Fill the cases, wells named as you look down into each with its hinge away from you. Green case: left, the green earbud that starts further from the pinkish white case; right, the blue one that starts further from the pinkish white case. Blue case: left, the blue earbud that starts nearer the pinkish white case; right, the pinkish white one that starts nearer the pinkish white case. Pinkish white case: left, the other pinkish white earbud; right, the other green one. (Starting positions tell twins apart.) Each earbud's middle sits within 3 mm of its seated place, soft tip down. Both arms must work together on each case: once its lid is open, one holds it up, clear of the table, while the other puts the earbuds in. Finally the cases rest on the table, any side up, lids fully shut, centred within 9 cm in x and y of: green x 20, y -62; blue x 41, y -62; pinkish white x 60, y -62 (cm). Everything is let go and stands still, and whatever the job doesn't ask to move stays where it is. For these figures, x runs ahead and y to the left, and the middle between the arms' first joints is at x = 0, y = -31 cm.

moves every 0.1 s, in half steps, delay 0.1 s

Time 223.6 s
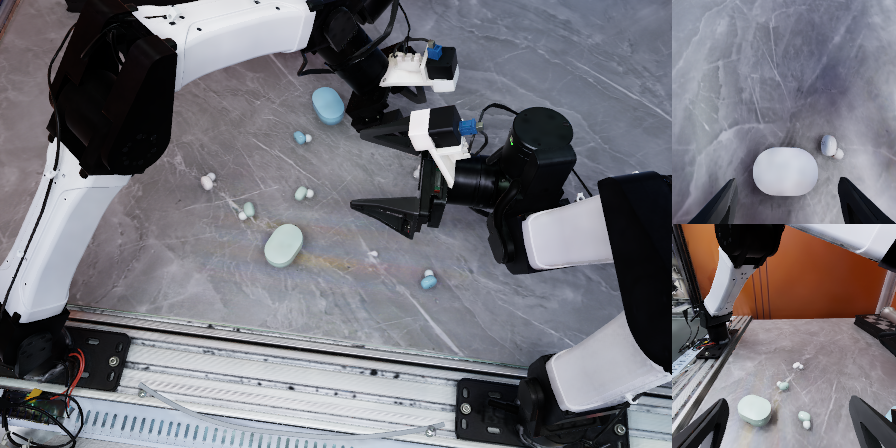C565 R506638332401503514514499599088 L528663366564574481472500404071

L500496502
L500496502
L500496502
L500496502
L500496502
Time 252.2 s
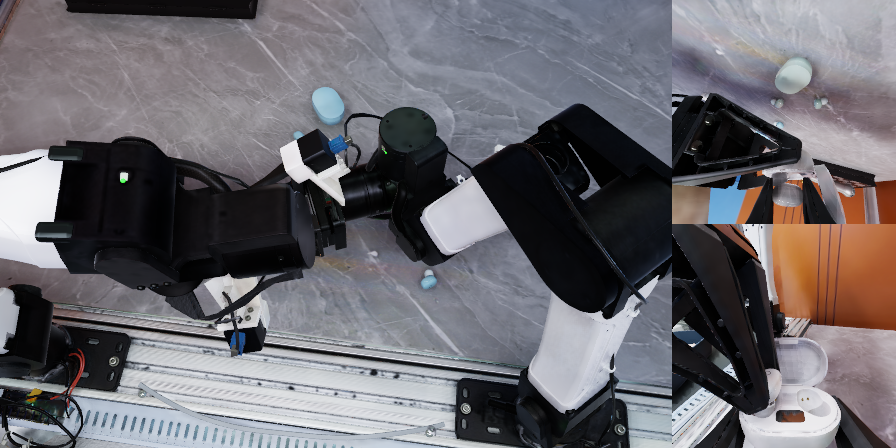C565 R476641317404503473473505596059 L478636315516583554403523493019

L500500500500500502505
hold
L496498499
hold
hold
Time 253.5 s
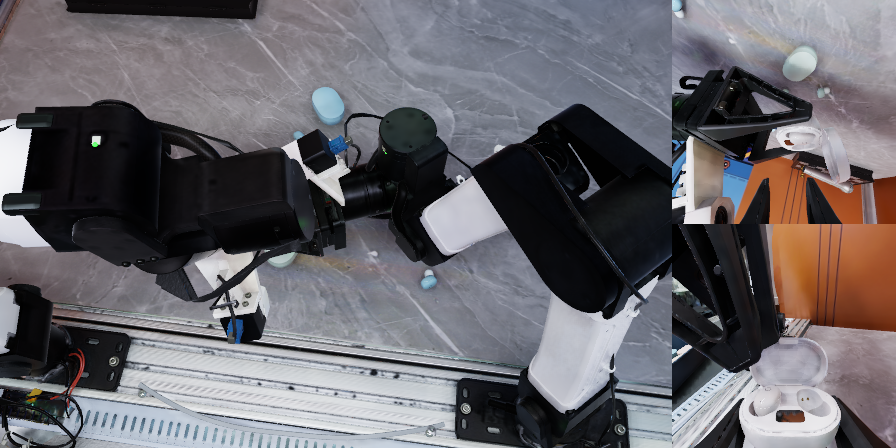C565 R476641316404502473473503596059 L478627318516586549405527486024

R577530454 L511514527435470466512
R569506457 L523532523430472458506
R552474463 L537538521427472453500
R525474477504496501490 L547550520427472449500
R514498484 L549560520427472449500
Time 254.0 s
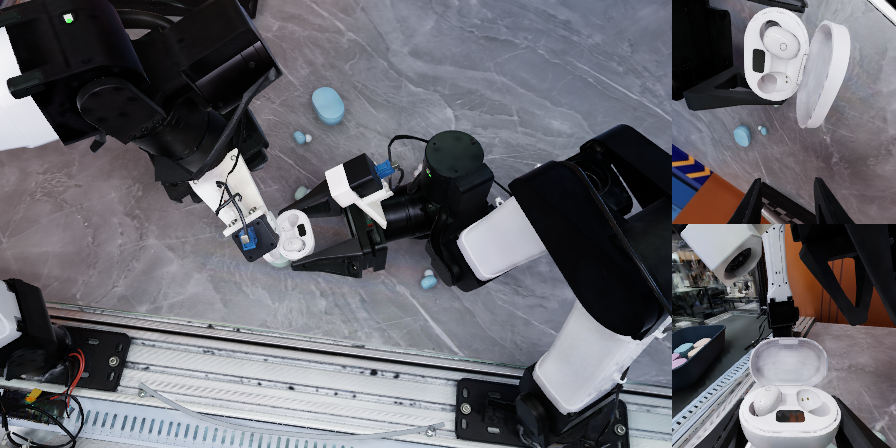C565 R487638310404501473473500596059 L476632328525595519419531450035

R509522491489498493490 L551568522427472447500
R507526495489500493490 L554568525428472445500
R507524495489500493490 L556574527430470442500
R505524495489500495490 L556576531432470442500
R504520498491500495490 L557582533432468442500
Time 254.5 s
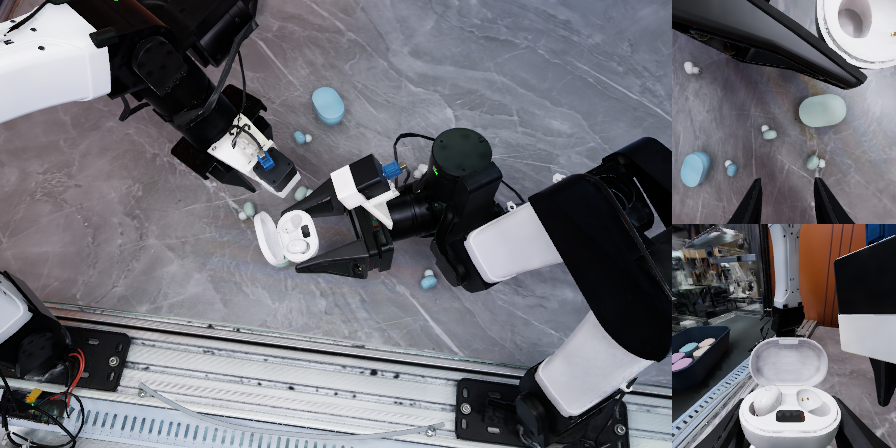C565 R488639309404502473473502596059 L479651336546588487443518420035

R502514500494500497490 L555586539434468440500
R502504500 L550570532447474446500
L546550526460480453500
L540510515479490462500
L533488508490496469500
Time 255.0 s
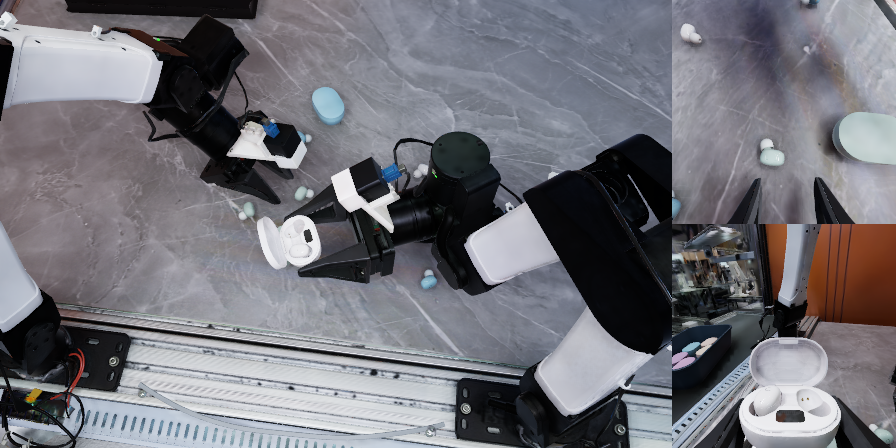C565 R489641309404502472473505596059 L483669343566569473462500407035

L522480501495498478500
L516486496494500483500
L509490493494500487500
L507490491495500489500
L505492493495500493500
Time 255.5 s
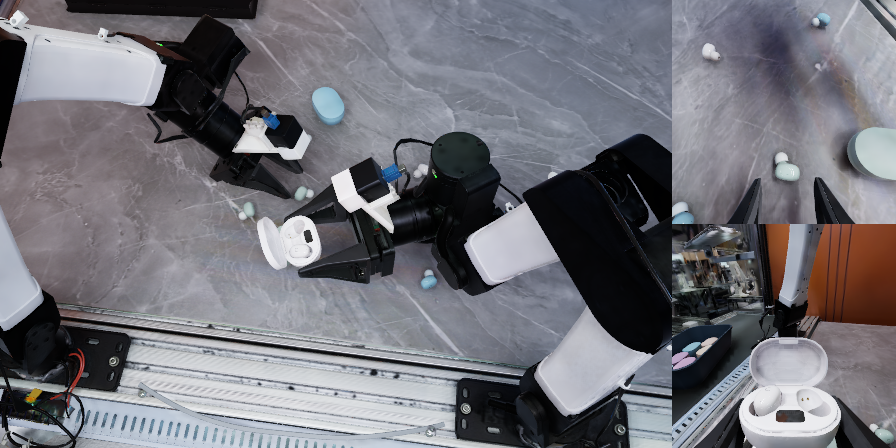C565 R489641309404502472473505596059 L485668343572564472463501407035

L506492497497500494500
L504494499
hold
hold
hold
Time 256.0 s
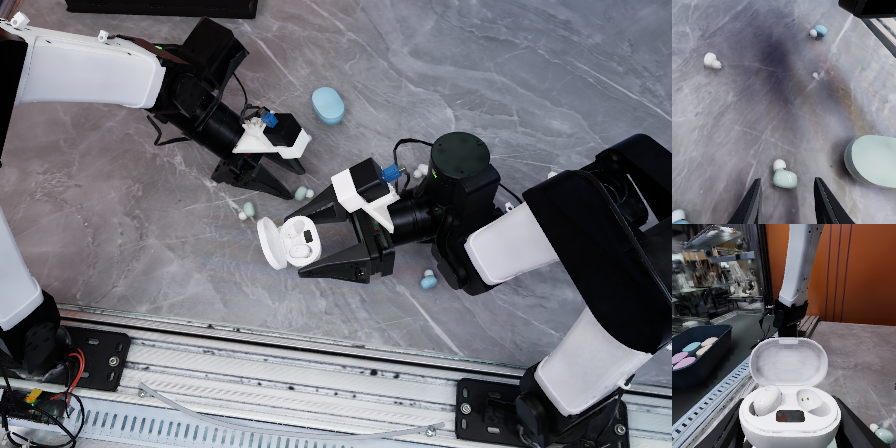C565 R489641309404502472473505596059 L486667343573562472463501407035

hold
L502508500500504502500
L506516499500506502500
L508522499500506502500
L510524501500506500500
L514520502502506500500
L516518502504508498500
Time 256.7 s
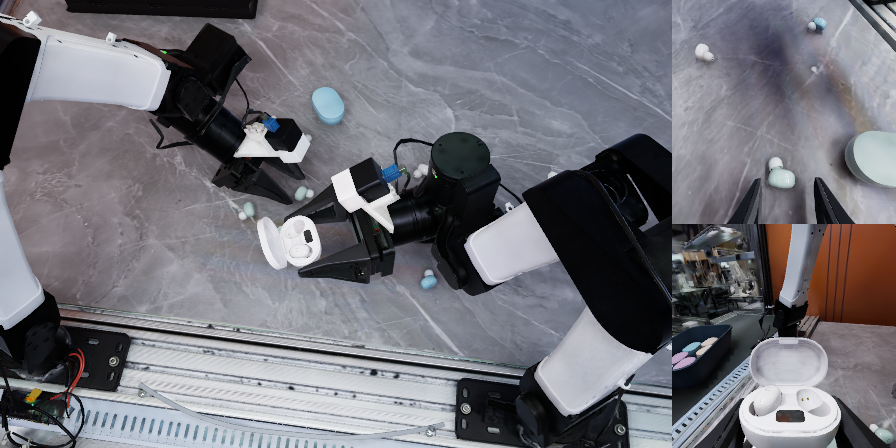C565 R489641309404502472473505596059 L486670342572562470463498407035

L516514502506506497500
L517512504506506497500
L516510502506506497500
L514510498504506499500
L512508498
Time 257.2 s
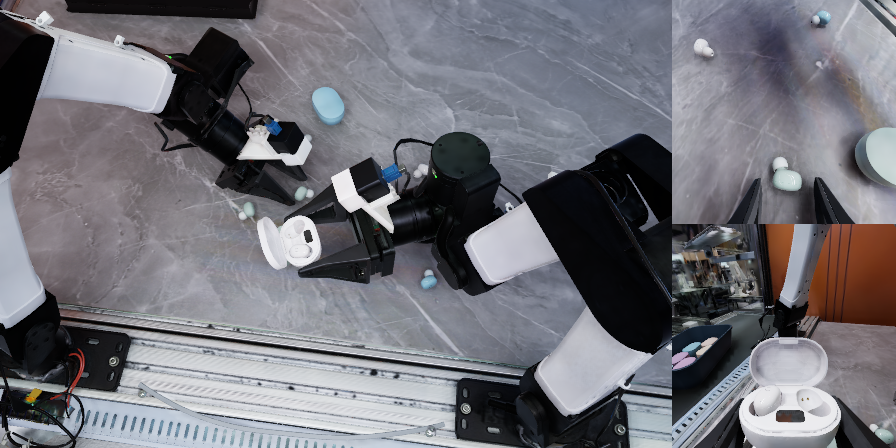C565 R489641309404502472473505596059 L487672343573562470462500407035

L512506498
L510506499
L510506499
L510504499
L506500503
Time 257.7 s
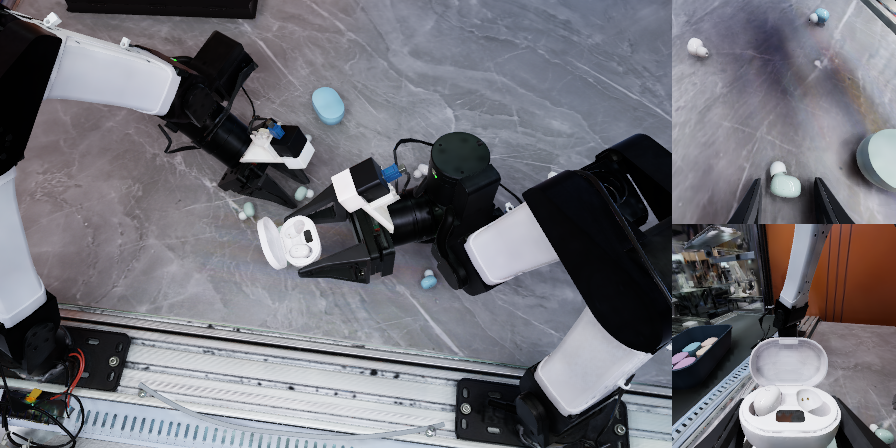C565 R489641309404502472473505596059 L488673342572562469460500408035

L502498504
hold
hold
hold
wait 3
L498502500498498500478
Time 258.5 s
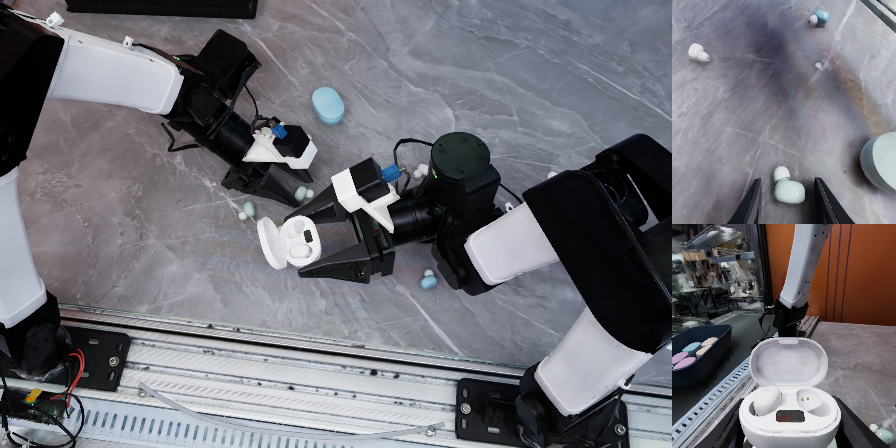C565 R489641309404502472473505596059 L488673343572562469460501409035

L498502500498498500478
L498502500498498500488
L500502498498500500495
L500502498498500500495
L500502498498500500495
L498488500500500500505
L496476501
L488442498509504507500
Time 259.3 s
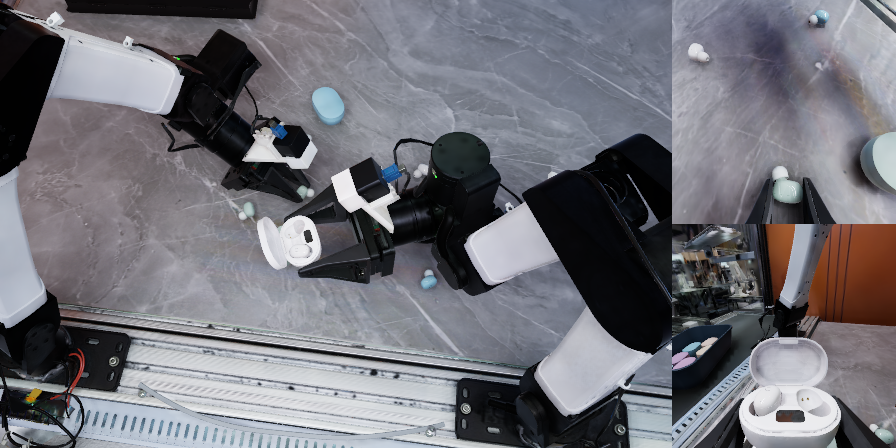C565 R489641309404502472473505596059 L488673343572562469460501409019

L482410498518506512500
L473380497539514521500
L465368496556520529500
L456380485563524538500
L447400477564526546500
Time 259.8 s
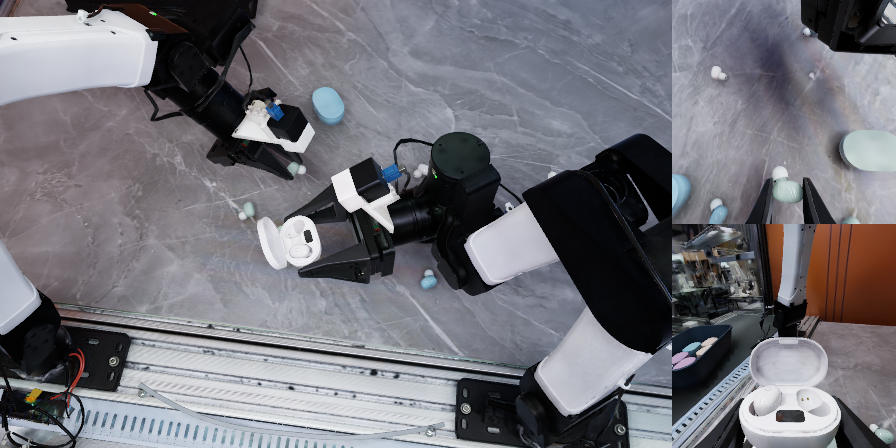C565 R489641309404502472473505596059 L486653343563575479452516414019

L439416480563524552500
L433420484565524554500
L432420490567522552500
L431420493571522551500
R484498518502506502490 L431422497571522549500
